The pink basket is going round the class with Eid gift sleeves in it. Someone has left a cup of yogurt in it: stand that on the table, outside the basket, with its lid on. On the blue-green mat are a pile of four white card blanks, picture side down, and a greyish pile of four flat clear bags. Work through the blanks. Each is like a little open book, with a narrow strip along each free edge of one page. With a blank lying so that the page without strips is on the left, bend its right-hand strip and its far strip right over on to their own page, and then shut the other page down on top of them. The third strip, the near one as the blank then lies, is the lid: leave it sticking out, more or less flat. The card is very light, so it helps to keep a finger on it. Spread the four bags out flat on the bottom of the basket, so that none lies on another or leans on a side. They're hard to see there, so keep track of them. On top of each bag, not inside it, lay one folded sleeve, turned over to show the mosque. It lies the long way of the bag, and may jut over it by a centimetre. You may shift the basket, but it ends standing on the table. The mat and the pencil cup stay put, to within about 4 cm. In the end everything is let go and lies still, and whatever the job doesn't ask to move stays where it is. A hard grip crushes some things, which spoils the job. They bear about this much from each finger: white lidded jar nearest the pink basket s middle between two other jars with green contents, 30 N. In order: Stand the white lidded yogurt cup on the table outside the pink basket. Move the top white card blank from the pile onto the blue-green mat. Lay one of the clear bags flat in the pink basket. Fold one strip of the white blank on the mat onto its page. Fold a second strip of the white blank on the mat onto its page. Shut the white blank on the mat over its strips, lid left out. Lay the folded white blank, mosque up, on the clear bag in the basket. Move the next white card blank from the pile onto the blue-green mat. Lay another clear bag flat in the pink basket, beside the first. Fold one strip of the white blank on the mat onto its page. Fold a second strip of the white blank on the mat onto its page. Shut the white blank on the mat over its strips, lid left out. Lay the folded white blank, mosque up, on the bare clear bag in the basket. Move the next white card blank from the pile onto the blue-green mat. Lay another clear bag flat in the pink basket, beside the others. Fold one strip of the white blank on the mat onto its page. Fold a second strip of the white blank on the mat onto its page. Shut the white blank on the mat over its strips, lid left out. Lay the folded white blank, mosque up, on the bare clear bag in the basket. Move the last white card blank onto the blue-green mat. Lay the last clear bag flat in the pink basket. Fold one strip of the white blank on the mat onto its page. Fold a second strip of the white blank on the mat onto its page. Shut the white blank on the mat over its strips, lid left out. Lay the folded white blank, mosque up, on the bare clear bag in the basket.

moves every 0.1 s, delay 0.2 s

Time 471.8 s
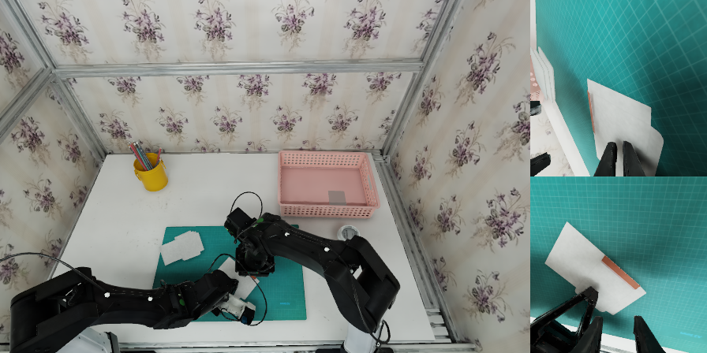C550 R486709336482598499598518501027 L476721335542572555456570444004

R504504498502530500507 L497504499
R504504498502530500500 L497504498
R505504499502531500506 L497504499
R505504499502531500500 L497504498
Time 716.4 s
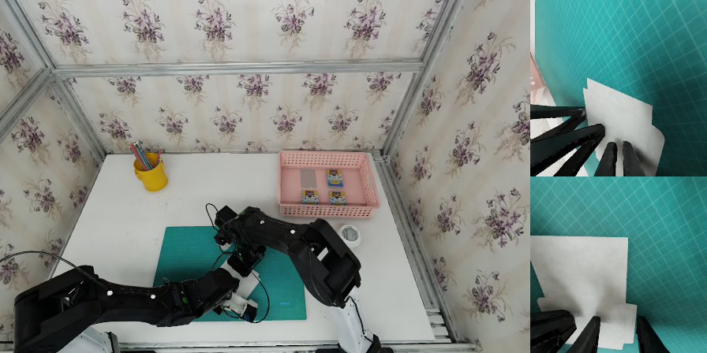C550 R484721344495600493560508579031 L477721335541573555457569441004

R487484482494500505495 L497504498
R487482482494500505495 L497504498
R486481482494499505495 L497504498
R485479482494499506500 L497504498
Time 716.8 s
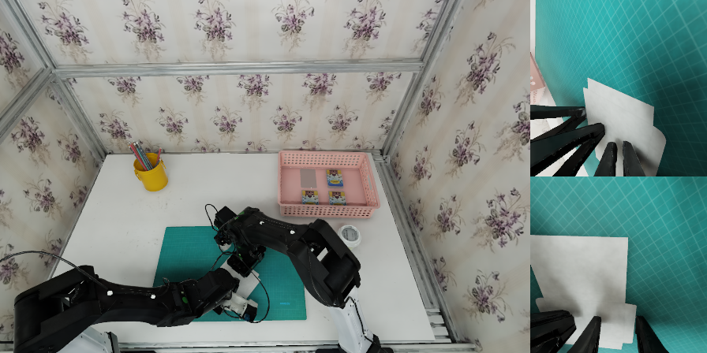C550 R484721344497600494561507579028 L477721335541573555457569441004

R485478482494499506500 L497504498
R484477482494499506500 L497504498
R484477482495499507495 L497504498
R484477483495499507495 L497504498
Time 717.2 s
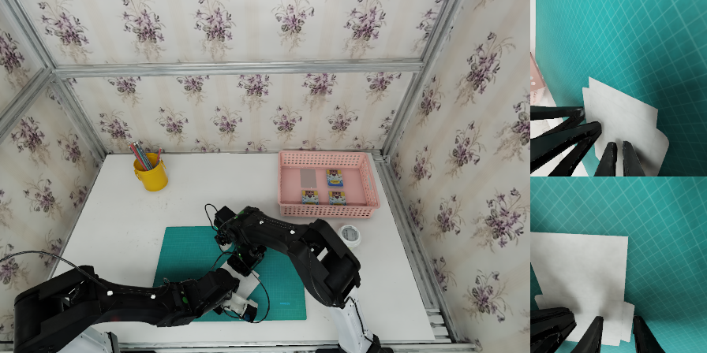C550 R484720343498600494561506579025 L477721335541573555457569441004

R489481490495499507511 L497504498
R497483500497500506514 L497504498
R502485510500502504508 L497504498
R501489510501501504500 L497504498
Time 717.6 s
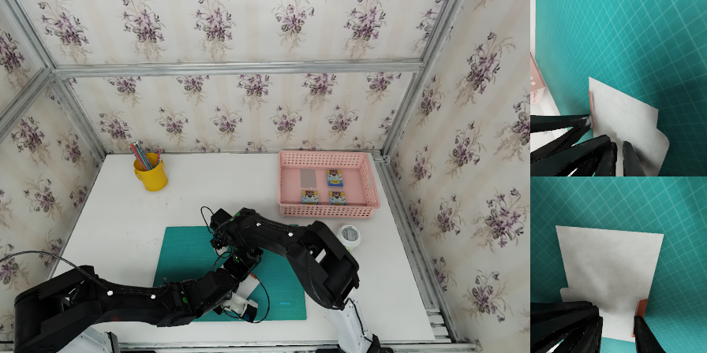C550 R482719339496599488559512580030 L477721335541573555457569441004

R500492508502501503500 L498504498
R498495505502500503500 L498503498
R497495505502500503500 L498503498
R498498503 L497503498
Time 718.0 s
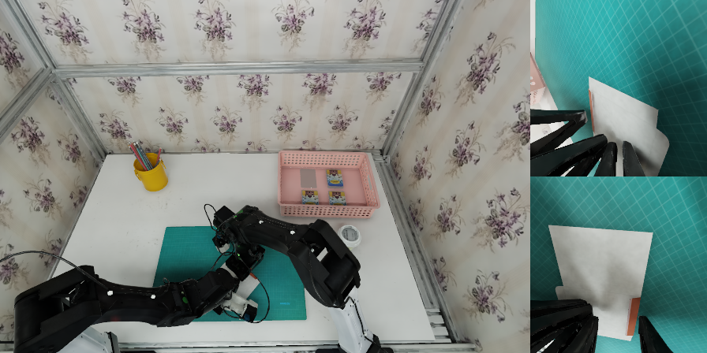C550 R483719340495599488560513579034 L477721335541573555457569441004

R498500502 L497503498
L497504498
R499499502 L498503498
R499499502 L497503498
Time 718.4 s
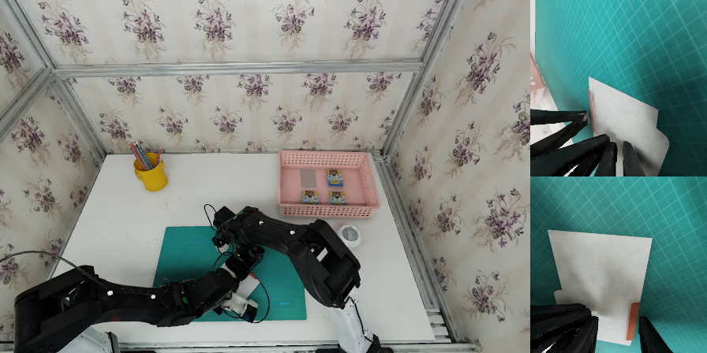C550 R482720341494599489559513579034 L477721335541573555457569441004

L497504499
R500498501 L497503499
R500498501 L498503498
R500498501 L498503498
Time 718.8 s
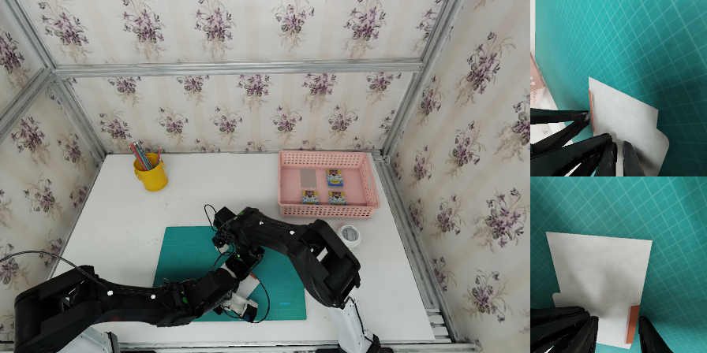C550 R482720341493599489559513580034 L477721335541573555457569441004

R499498501 L498503498
R499498501 L497503498
R499498500 L498503498
R499498500 L497503498
R499498500 L497503498
R499498500 L497503498
R499498500 L497503498
R499498500 L498503498
R499498500 L498503498
R499498500 L498503498
R499498500 L498503499
R499498500 L498502499
R499498500 L498502499
R499498500 L499502499
R499498500 L499502499
L499502499
L498502499
L498502499
L499502499
L499502499
L499502499
L499502499
R502500502 L499502499
R502500502 L499502499
